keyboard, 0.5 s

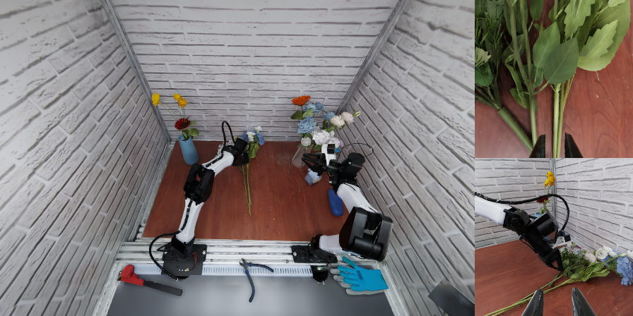R 321 588 477, -88 1 47, 47 2 88, 20. L 48 820 630, 31 83 46, 94 -34 -1, 14. Camera 894, 1 78 63, 100 -1 0

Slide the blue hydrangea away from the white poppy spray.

R> a60 f46 s40 k23 e11 l8 x1 L> d1 f1 w1 x1
